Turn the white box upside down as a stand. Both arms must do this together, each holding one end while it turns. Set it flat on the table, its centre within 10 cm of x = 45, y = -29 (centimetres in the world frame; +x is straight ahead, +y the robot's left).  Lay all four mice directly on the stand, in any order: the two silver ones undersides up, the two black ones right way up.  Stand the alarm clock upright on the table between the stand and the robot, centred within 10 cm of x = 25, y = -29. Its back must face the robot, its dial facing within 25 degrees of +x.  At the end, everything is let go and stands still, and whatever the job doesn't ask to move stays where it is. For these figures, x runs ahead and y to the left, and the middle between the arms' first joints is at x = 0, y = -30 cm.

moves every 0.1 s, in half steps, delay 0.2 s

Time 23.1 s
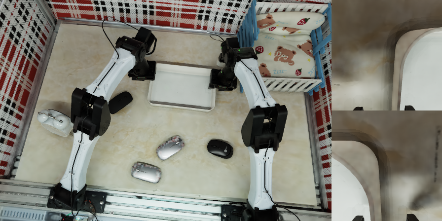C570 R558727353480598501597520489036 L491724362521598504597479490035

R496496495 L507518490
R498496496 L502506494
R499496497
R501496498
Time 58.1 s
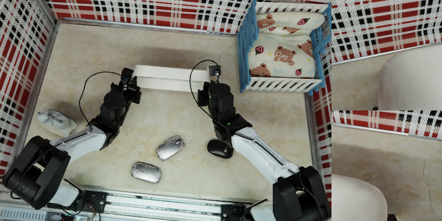C570 R544694346490540591599497513002 L481690353527516595595511471003

R504444498564510495498 L499512497508492496500
R502452497560508498498 L497512498508492496500
R502470494553508497498 L497518498507492493500
R505484489544508499498 L499520497508494491500
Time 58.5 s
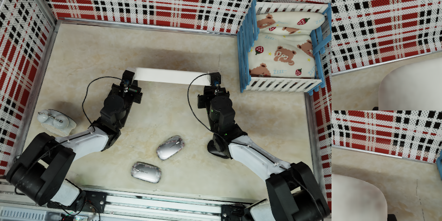C570 R545691346491520598599491510002 L482688353526508596595515473003

R504502488534508499498 L501534496505494489500
R504516488528506498498 L501548496501496488500
R504526488522506496498 L499560497495496487500
R504530488516506494498 L501564496492498487500
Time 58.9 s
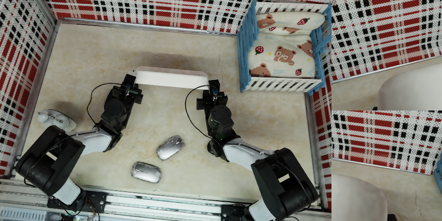C570 R545695346492510599599491509002 L482691353525502597595518475003

R505518486513506495498 L501554496490498486500
R505512486512506494498 L501548496489498488500
R505512486510506492498 L501548496488498489500
R505516486507506493498 L501552496485498490500
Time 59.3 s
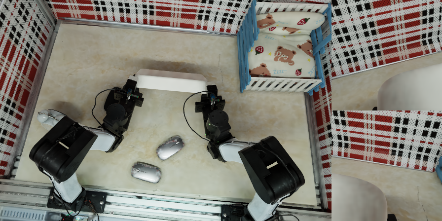C570 R545701346492508599599491509002 L482697353525501597595519476003

R506520485506506492498 L499554494482498490500
R506516485505506493498 L500552493482498490500
R506518485505506493498 L500552493481498492500
R506520485503506492498 L499556494481498492500
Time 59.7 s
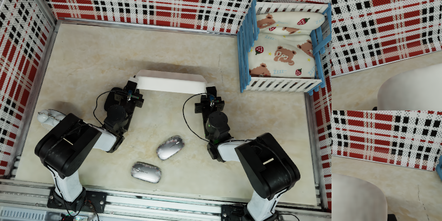C570 R545703346492507599599491509002 L482699353525501597595519476003

R506522485501506491498 L499558494481498492500
R507520483501506491498 L500556493481498492500
R506516485503506492498 L500550493481498492500
R506510485504506491498 L499544494483498493500
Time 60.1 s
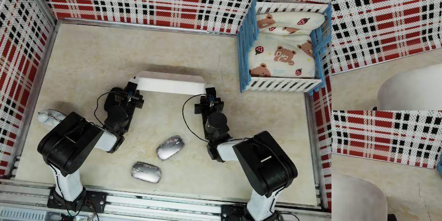C570 R545705346492508599599491509002 L482701353525502597595519475003

R506508485504506491498 L499542494483496493500
R506508485503506492498 L499542494483498493500
R506508485503506492498 L499542494483498493500
R506506487503504492498 L499540494483496493500
